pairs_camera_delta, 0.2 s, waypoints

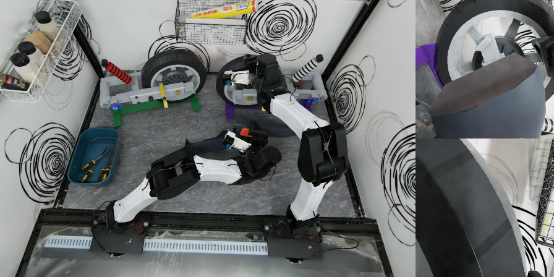R 152 -283 877, -19 -67 72, -14 -71 -69, 58. L 157 -38 868, -7 -82 56, 34 -55 -76, 57. Camera 886, 0 -49 -87

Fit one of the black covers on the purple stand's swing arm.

R: position x=+4 y=+14 z=+10 rotation rx=-4.0 ry=+1.4 rz=+0.0 grip=-40 | L: position x=+1 y=-14 z=+5 rotation rx=+4.2 ry=+7.5 rz=-9.3 grip=-40
